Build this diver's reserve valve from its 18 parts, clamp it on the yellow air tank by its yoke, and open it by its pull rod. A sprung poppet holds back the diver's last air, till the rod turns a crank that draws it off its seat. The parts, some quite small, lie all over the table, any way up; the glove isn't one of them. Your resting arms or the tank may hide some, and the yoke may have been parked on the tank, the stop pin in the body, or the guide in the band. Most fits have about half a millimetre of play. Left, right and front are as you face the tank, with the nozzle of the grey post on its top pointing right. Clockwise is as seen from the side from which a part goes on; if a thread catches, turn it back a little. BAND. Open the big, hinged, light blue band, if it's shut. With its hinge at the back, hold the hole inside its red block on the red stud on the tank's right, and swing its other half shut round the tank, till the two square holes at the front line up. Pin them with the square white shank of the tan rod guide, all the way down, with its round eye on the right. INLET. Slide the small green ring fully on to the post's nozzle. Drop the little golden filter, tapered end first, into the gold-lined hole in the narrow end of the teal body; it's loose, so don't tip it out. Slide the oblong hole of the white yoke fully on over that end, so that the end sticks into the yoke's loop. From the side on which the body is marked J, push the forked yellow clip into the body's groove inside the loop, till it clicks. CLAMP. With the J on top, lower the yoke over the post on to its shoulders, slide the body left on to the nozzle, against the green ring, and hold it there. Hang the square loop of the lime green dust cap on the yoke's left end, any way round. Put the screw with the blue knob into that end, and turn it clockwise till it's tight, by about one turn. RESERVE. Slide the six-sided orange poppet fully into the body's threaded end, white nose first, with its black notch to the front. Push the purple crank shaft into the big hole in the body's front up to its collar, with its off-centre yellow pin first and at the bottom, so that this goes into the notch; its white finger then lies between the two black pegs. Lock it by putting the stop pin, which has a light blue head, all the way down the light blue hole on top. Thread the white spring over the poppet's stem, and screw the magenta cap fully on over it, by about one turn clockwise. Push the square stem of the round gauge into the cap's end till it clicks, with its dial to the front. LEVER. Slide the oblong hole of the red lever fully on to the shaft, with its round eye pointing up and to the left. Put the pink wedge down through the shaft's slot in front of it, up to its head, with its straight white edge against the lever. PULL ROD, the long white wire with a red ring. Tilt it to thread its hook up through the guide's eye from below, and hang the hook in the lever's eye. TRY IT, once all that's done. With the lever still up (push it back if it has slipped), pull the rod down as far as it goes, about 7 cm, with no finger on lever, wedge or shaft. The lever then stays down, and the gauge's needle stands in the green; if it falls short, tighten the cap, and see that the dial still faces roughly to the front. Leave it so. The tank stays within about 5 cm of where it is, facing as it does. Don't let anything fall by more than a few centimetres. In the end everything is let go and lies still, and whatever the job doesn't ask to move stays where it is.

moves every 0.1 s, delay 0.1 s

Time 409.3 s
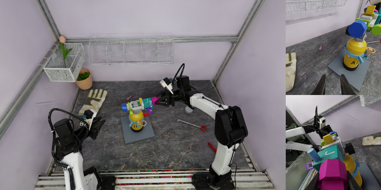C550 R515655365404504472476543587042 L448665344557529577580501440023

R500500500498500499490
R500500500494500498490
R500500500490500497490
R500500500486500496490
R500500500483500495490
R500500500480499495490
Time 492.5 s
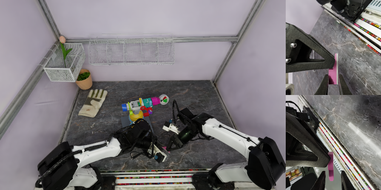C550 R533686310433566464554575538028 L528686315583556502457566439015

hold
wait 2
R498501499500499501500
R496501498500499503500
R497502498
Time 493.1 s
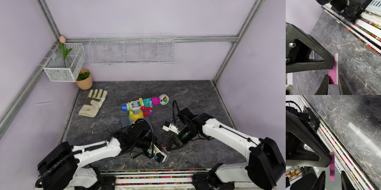C550 R532686310433565464553576539028 L528686315583556501457566439015

R498502499
hold
hold
R500500500500500500472
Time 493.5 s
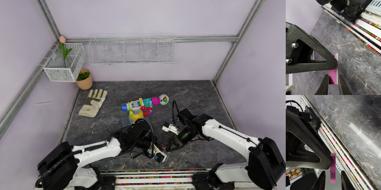C550 R532686310432564464551577539028 L528686315583556501457566439015

R500500500500500500472
R500500499499500500491
R500500499500500500494
R500500499500500500494
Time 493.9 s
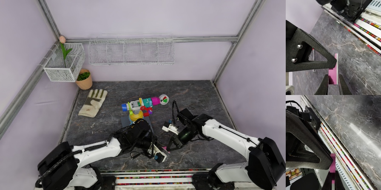C550 R532686310432564464551577539007 L528686315583556501457566439015

R500500499500500500494
hold
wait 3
L501500500500500500517
L501500500500500500517
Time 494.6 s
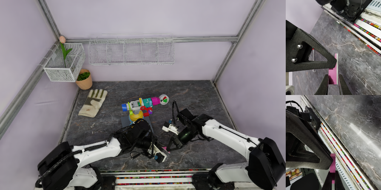C550 R532686310432564464551577539007 L528686315583556501456566439016

L501500501500500500514
hold
hold
hold
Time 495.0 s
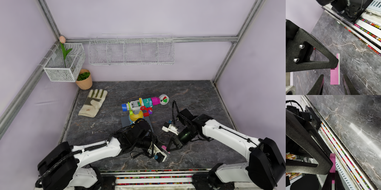C550 R532686309432564464551577539007 L528686315583556501457566439030

L492498499
L486494499
L482492498
L482493496
L479493495
L476494495498500502500
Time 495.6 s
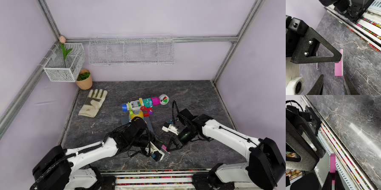C550 R532686309432564464551577539007 L525682316584554503458568440030

L479496495498500503500
L486500494498501502500
L492505493497502503500
L494506495497501502500
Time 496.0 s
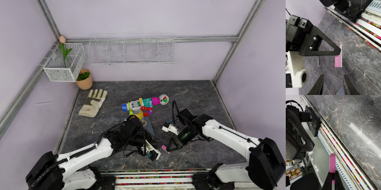C550 R532686309432564464551577539007 L521679316584554503458568440030

L495505496498501502500
L495504497
L496503497
L497502497
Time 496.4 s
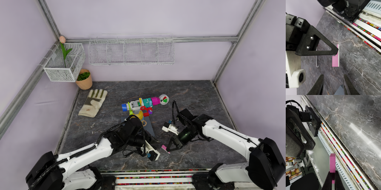C550 R532686309432564464551577539007 L520680315583555502457567439030

L498501498
hold
hold
hold
